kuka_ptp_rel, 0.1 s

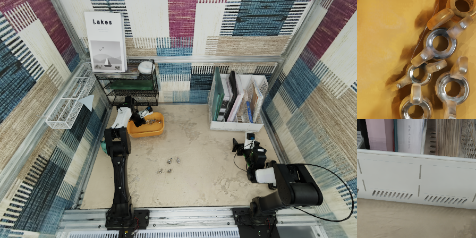R joints -2 86 13 60 -1 -3, 368 -316 98, 97 -2 -26, -1 -100 4, 89. L joints 4 146 131 -58 20 61, 562 292 26, 28 -32 -90, -85 -53 -8, 4. Camera -104 64 904, 62 -1 -79, -2 -100 0

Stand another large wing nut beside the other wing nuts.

L: PTP_REL {A1 -0.11, A2 -3.26, A3 -2.09, A4 0.70, A5 -0.13, A6 -0.44}
L: GRIP(0.0)
